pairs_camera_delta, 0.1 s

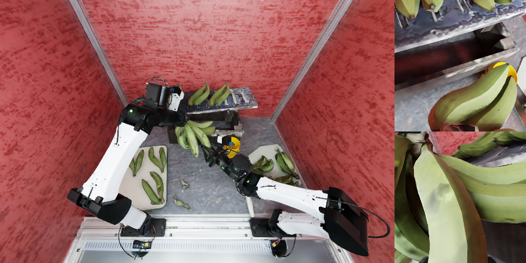R 43 65 624, -65 -60 48, 72 -27 64, 36. L -56 -59 591, 48 -5 87, 87 15 -47, 25. Camera 797, 1 -63 -77

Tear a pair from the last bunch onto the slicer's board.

R: position x=+1 y=-6 z=-4 rotation rx=+0.5 ry=-0.2 rz=+1.5 grip=-14 | L: position x=+0 y=+3 z=+2 rotation rx=-0.4 ry=+0.0 rz=+0.3 grip=-10
